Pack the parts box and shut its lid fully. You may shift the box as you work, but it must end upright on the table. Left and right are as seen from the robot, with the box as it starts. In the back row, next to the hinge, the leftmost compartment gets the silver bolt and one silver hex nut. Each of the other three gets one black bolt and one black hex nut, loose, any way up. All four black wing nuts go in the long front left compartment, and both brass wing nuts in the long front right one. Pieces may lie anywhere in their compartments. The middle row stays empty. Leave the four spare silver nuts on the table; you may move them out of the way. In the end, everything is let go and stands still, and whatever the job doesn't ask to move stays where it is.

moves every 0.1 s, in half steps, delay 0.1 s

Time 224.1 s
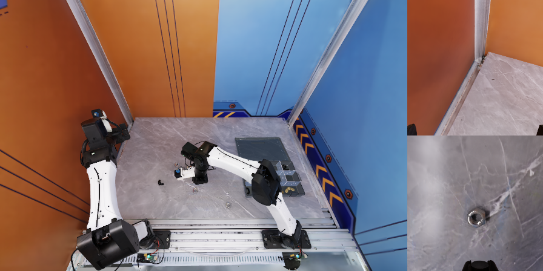C550 R493698339482598491490507599015 L398635371465542584592500538095

R567470544516498504490
R549466543515498506490
R550466547517498506490
R554470544518498504490
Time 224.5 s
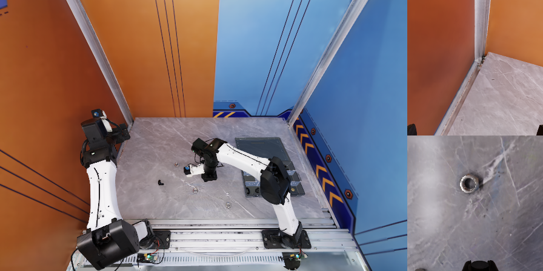C550 R504697343483598492491507599015 L398635371465542584592500538095

R573474542516498502490
R554470544516498502490
R556470546516496502490
R561474543516496500490
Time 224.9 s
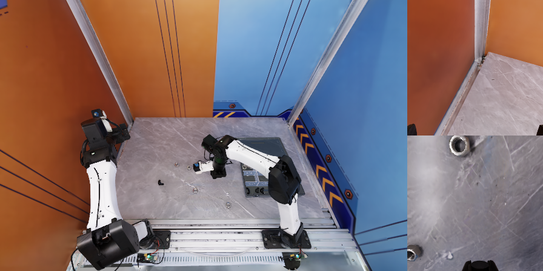C550 R514696346485599492493507600015 L398635371465542584592500538095

R579478539514496498490
R565476537514498498490
R565474539514496498490
R567476538514496498490
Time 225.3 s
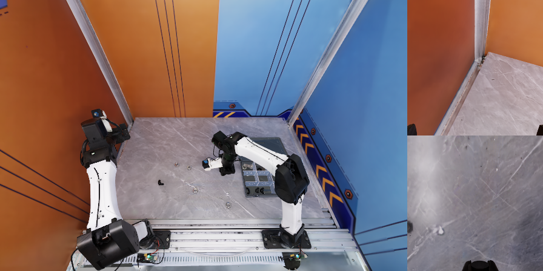C550 R526696350487599493494506600016 L398635371465542584592500538095

R582480536513496496490
R570480534513496496490
R570478536513496496490
R572480534513494494490
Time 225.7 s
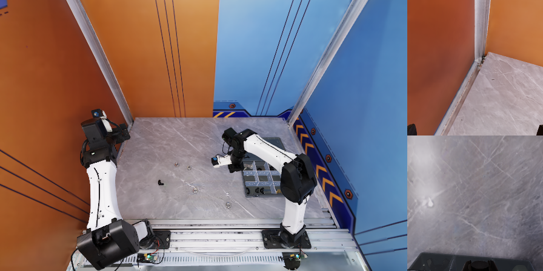C550 R537695354489599493495506600016 L398635371465542584592500538095

R584482534511496493490
R573480530511496493490
R573480530511496491490
R576482531511494491490
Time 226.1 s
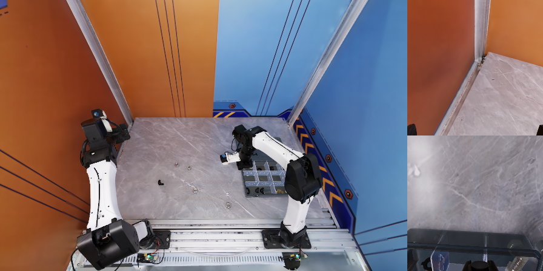C550 R548695358491599494497506600016 L398635371465542584592500538095

R588482532511494491490
R575482529511496491490
R577482529511496491490
R577484527512494489490
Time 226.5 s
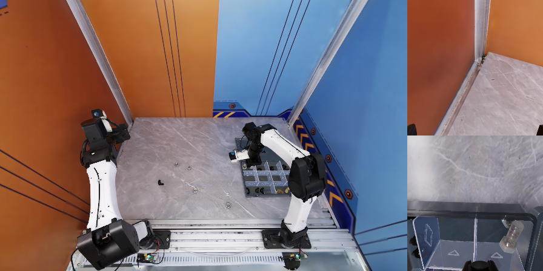C550 R560695361494600494498506600016 L398635371465542584592500538095

R589486530510494489490
R573486526510494489490
R567498523510494489490
R559510524510494489490
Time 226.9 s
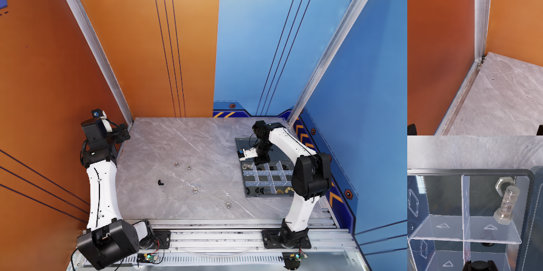C550 R571695364496600495499505600016 L398635371465542584592500538095

R549530523510494489490
R543542526510496489490
R531544526511496491490
R518542527511496493490
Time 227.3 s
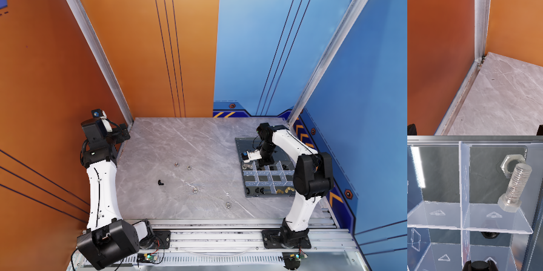C550 R577699364499600494498506600016 L398635371465542584592500538095

R515542526511496493490
R513542526509498493490
R513540526509498493490
R511536526509498495490
